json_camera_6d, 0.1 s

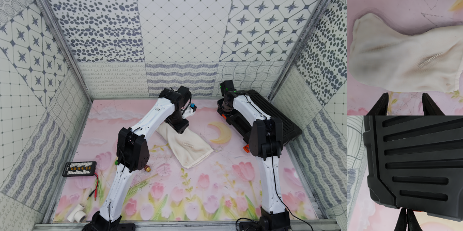R 287 -26 1072, 13 21 97, 43 87 -25, 0. L 22 64 934, 11 53 84, 65 60 -47, 45. Camera 883, 0 -64 -77
{"right": {"position": [0.287, -0.026, 1.072], "rotation": [0.893, -0.449, -0.020, 0.430, 0.867, -0.250], "gripper": 0.000}, "left": {"position": [0.022, 0.064, 0.934], "rotation": [0.749, -0.600, 0.280, 0.653, 0.596, -0.468], "gripper": 0.045}}

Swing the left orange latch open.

{"right": {"position": [0.290, -0.008, 1.083], "rotation": [0.885, -0.465, -0.015, 0.444, 0.853, -0.276], "gripper": 0.000}, "left": {"position": [0.022, 0.064, 0.934], "rotation": [0.749, -0.600, 0.281, 0.653, 0.595, -0.468], "gripper": 0.046}}
